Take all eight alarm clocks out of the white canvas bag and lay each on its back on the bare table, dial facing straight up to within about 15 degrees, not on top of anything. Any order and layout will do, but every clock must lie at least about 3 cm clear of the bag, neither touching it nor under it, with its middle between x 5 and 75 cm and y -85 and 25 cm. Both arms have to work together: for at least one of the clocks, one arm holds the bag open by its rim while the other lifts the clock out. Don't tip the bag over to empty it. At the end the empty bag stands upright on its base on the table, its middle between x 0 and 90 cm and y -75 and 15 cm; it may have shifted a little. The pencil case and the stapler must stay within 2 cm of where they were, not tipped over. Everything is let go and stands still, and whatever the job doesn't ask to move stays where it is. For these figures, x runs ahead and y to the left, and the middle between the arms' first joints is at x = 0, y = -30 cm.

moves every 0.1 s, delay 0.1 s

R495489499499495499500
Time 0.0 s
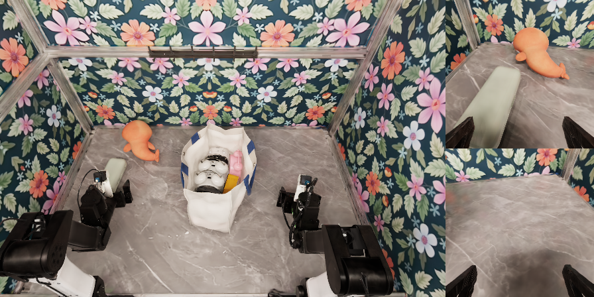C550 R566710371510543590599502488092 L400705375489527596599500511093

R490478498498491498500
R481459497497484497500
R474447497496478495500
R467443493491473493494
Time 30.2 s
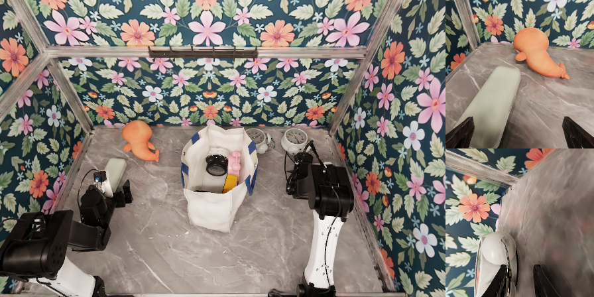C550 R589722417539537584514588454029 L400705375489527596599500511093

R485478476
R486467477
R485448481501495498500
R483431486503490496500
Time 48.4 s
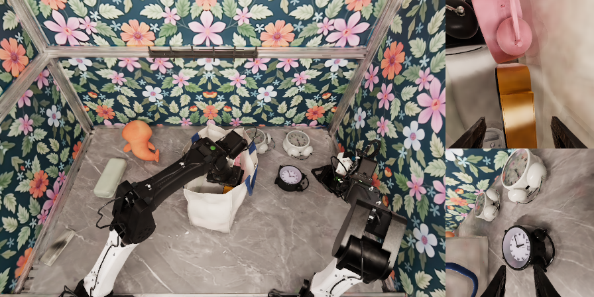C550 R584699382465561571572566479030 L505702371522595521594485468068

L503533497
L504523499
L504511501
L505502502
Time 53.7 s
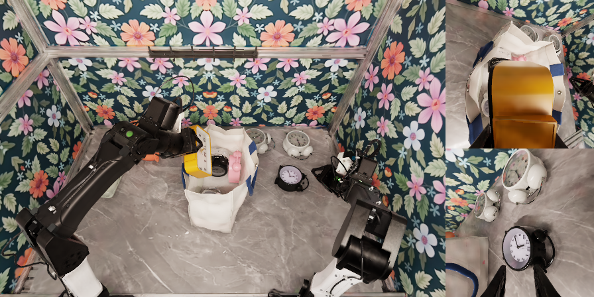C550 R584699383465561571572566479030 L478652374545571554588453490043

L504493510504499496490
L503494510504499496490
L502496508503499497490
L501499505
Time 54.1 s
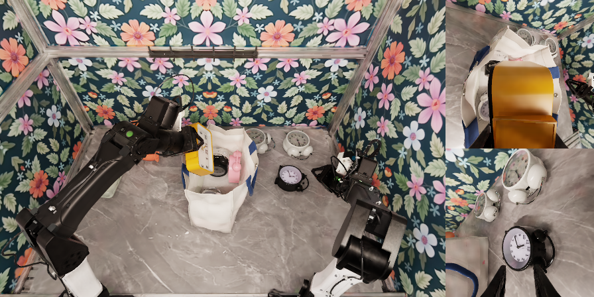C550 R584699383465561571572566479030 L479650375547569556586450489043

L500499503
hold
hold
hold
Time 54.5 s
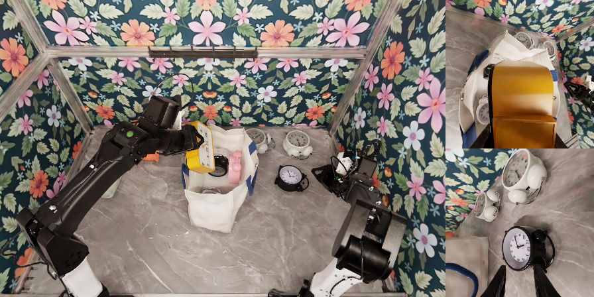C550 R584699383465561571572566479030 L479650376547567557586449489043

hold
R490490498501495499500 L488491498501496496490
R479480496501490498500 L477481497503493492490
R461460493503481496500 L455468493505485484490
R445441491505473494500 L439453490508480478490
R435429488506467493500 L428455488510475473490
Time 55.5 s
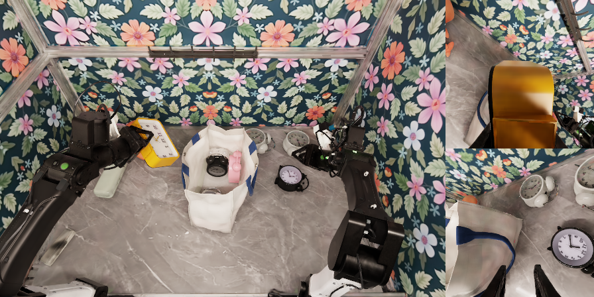C550 R559671383444560557580558518030 L443643370537547580563424516043

R427453470499463493500 L460549502507476477490
R425466470497462493500 L473551505509478479490
R423477468496462493500 L479551508511477480490
R420495466495461493495 L485550511512477481490
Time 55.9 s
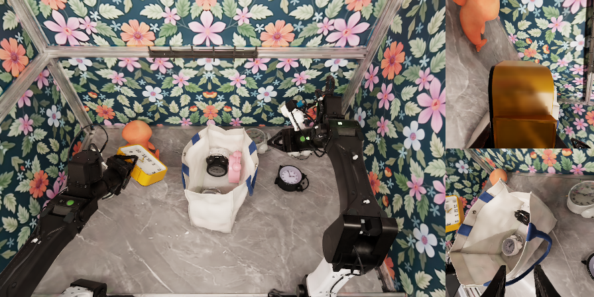C550 R534653379431563537571548551030 L430669366525544586542415532043

R420507466496461493495 L489550512512476482490
R424524466496462493495 L494547515513477483490
R428534468497462493500 L496547517512478484490
R440545469498464495500 L494541519512479485490
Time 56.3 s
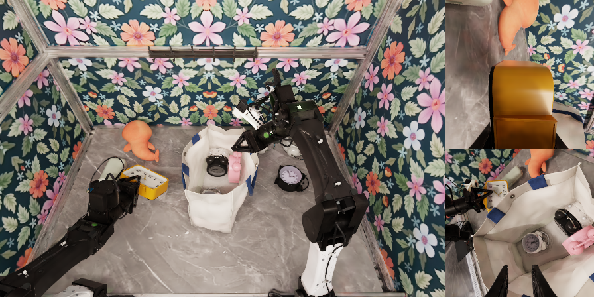C550 R506654371426567506547545576024 L428696366512543590523411540043

R449549471499466497500 L492534521514479486490
R465549472499471499500 L494520520515483488490
R473546473499474500500 L496512517515487490490
R480545472499476502500 L497501513515491492490
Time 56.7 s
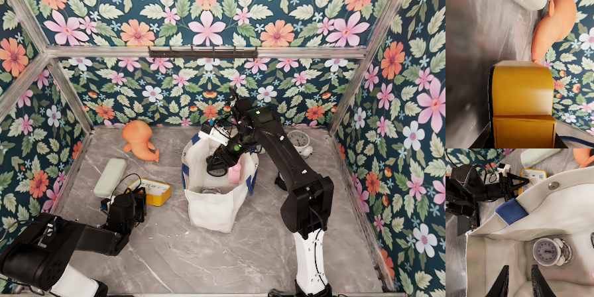C550 R489669364431570481521544587024 L426716369501542591508410542042

R483545472499477504500 L498505507511494495490
R486544470499479505500 L498503503505496498490
R489541470500481505500 L499502502500498499490
R493526478500487505500 L499500501496498500508
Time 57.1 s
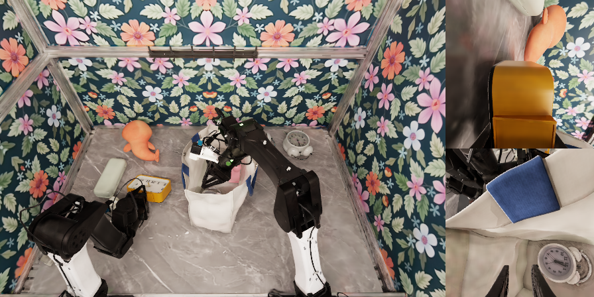C550 R485684357436570467502544590024 L426718372498533594501406533042

R495512486500492504500 L499499501494499500500
R497501493500495504500 L500500498491499501514
R498499493498497503500 L501503495489499501513
R499499492497498502500 L501507490486500501511
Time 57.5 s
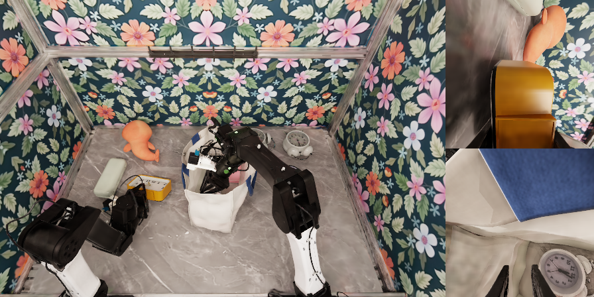C550 R483689355437569464494542591024 L426715372498535594500406535050

R499499492496498501500 L500513485483500502500
R500500492496498501500 L499516476480500502505
R501501493496499500500 L500516469479500502500
R501501494497499499500 L500513465479500502500
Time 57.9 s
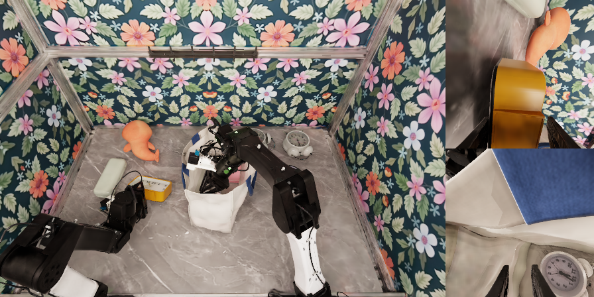C550 R483688354436568463492542590024 L426713369497543590498410543059

R501502495 L501510464480500503500
R501503497 L500497470483500503500
R501502499 L499484475486500504500
R501502500 L497476481487500504500
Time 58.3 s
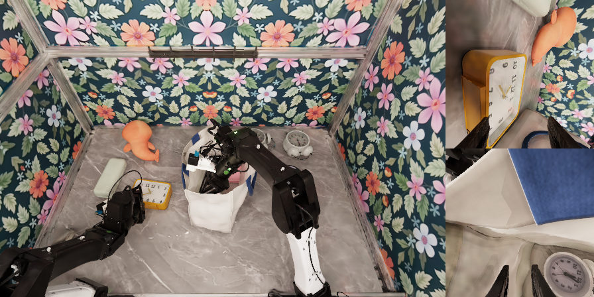C550 R483688352437567461491544589024 L427707362499550586497414550060

L496477482487500505500
L495496483486500506500
L496513484486500506500
L496523485486500506500
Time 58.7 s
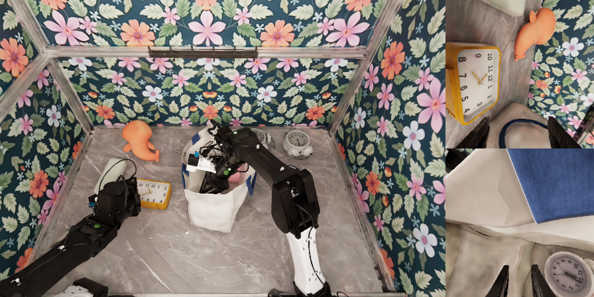C550 R483689352437567460491545589024 L427694361499550586496414550060

L498521488489500505500
L499516491491500504500
L499513493492500504500
L498511494494500503500
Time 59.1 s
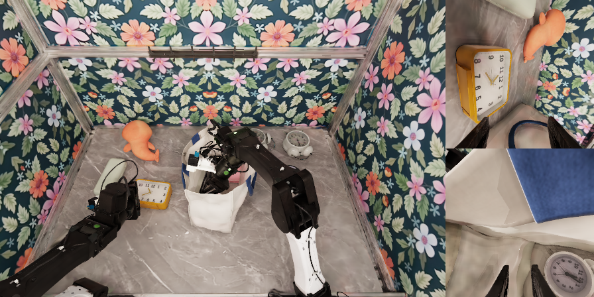C550 R483689352437567460491545589024 L427697359498556583498417556060

L498507496496499502500
L498503498
hold
hold
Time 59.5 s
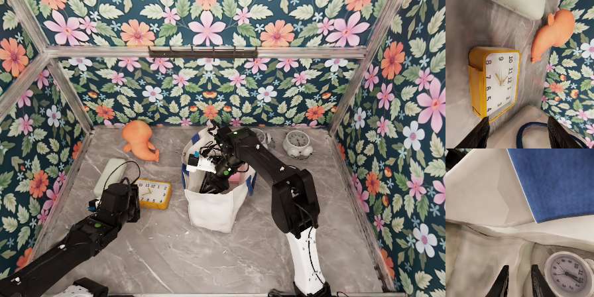C550 R483689352437567460491545589024 L426699357497560580500420560060

hold
hold
hold
R501500505499508496500
R503501510497516491500
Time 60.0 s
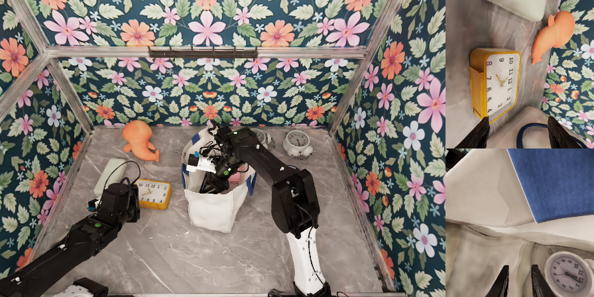C550 R483689352437567460492545589024 L426699357497560580500420560060

R506499515496524486500
R507492520497529483500
R509484522499533482500
R510481523500535482500
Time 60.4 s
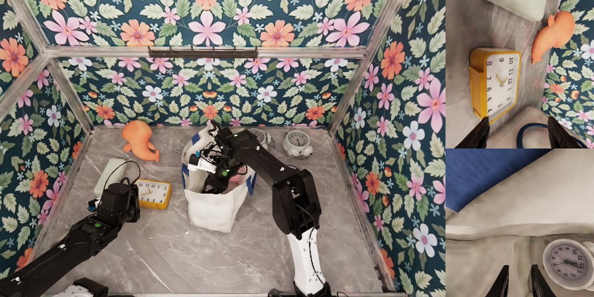C550 R485692355441573467516551585024 L426699357497560580500420560060

R509481522500536481500
R508482521499536480500
R506486519499536479510
R506486519500536480510
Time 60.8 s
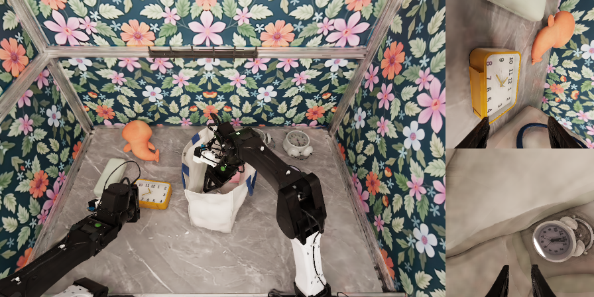C550 R487690360449584482551547572026 L426699357497560580500420560060

R507496514499536480519
R509504511498537480514
R508513509497538480519
R506520508497538480513
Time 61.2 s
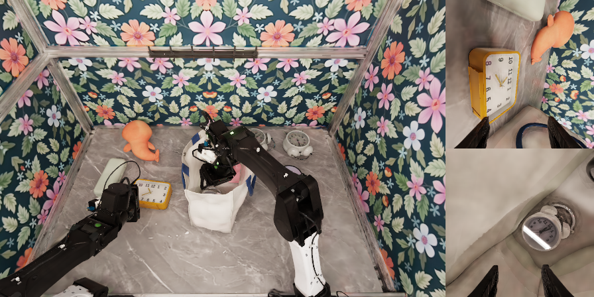C550 R488691362462592493579536549049 L426699357497559580500420559060

R504526506497538480519
R504532504498538480513
R504531503499537481521
R506527502501537482515
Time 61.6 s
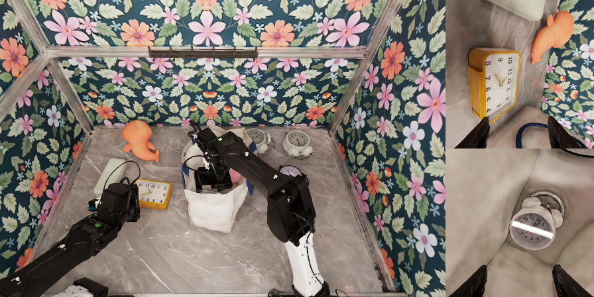C550 R488699361479598497596522519074 L426699357497559580500420559060

R505517505503527487514
R505509506503518491507
R505502508504511495500
R503500508504507497500
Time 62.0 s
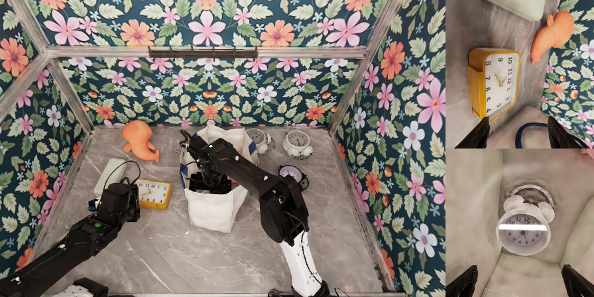C550 R488704360489599499599511496091 L426699357497559580500420559060

R502500507504504497500
R502500507504503498500
R501500506503502498500
R499499504
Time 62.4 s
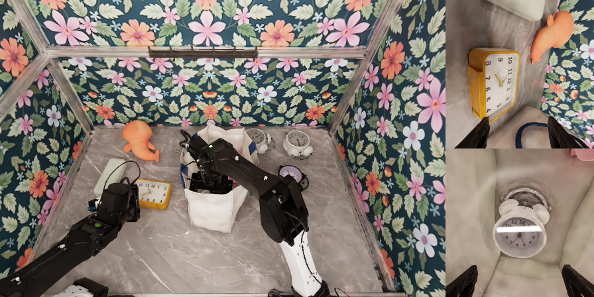C550 R489704361491600501599509492091 L426699357497559580500420559060

R499499502
R498499502
R497497502
R498497502
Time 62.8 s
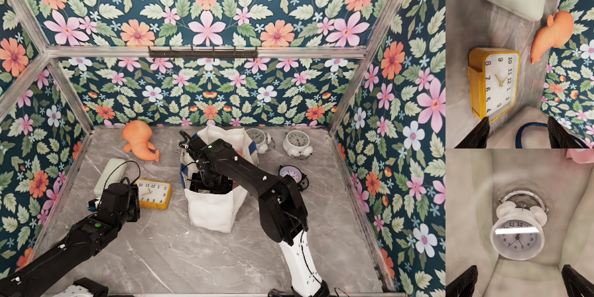C550 R489705361493600502599507491091 L426699357497559580500420559060

R498498501
hold
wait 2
R498510502
R497519504
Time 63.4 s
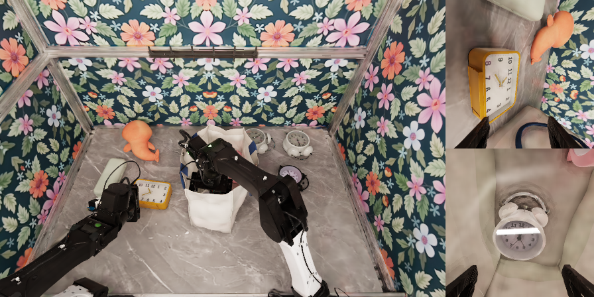C550 R489704362493600503599508491091 L426699357497559580500420559060

R496530504500501500500
R497537503
R498539501
R497537501
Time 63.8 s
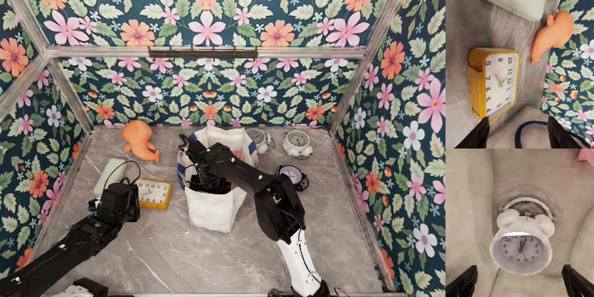C550 R488712363493600502599507491091 L426699357497559580500420559060

R497533501
R497531501
R497522501
R498515500
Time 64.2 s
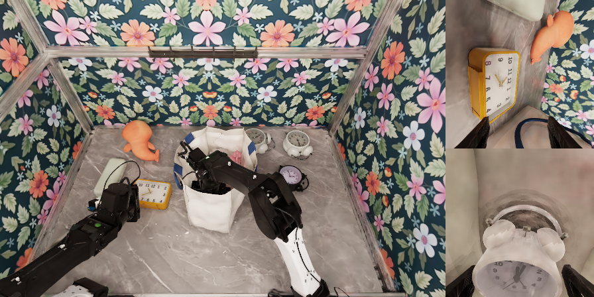C550 R488721363493600502599507490091 L426699357497559580500420559060

R498508499
R499506498
R500505497
R501506497
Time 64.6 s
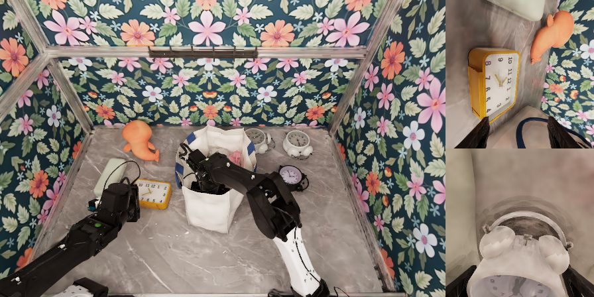C550 R487722364492600503599508490091 L426699357497559580500419559060

R501505497
R501502498
hold
hold
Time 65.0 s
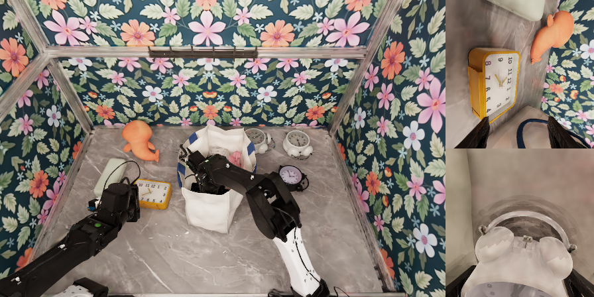C550 R487723363492600503599508490091 L426699357497559580500419559060

hold
hold
hold
R501500499499501500460
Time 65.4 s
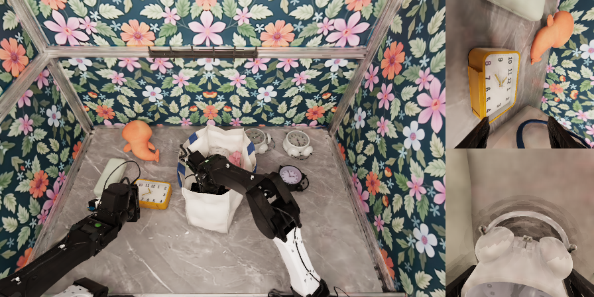C550 R487723363492600503599508490091 L426699357497559580500419559060

R501499499499501500460
R500500499499500500460
R500500499499500500460
R502492498499500500460
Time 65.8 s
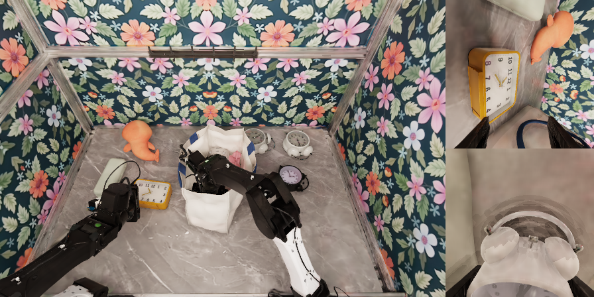C550 R487723363492600503599508490081 L426699357497559580500419559060

R505484498
R507474498
R509464497
R508453503502499503490
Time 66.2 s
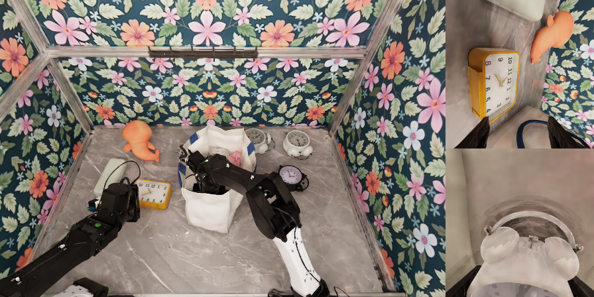C550 R488723362494600501599506490081 L426699357497559580500419559060

R506442510505499505490
R506433518508499507490
R506429522509499508490
R506427521509498508490
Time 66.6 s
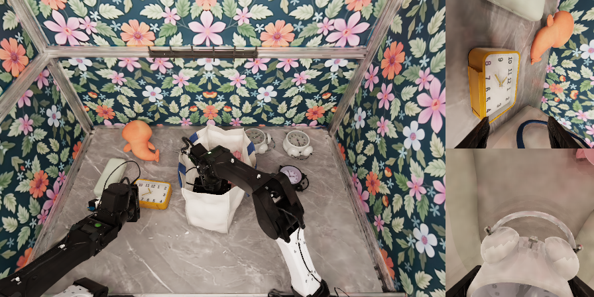C550 R490711365492600503599508489081 L426699357497559580500419559060

R505426519509498507490
R504422515510498507490
R504420512510498507490
R506421505511498507490
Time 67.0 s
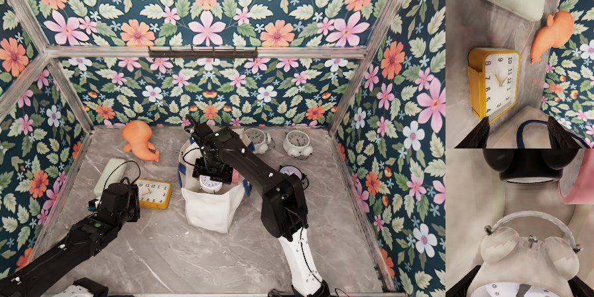C550 R489694371486598511598515490081 L426699357497559580500419559060

R508422500512499508490
R509433492512499508490
R509433487513500510490
R507444489512500509490
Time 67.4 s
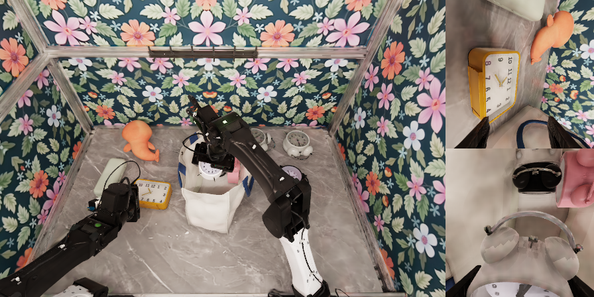C550 R490676372480596519597522492081 L426699357497559580500419559060

R505459494509500507490
R502477499506500504490
R501488501503500503490
R500489501503500503490
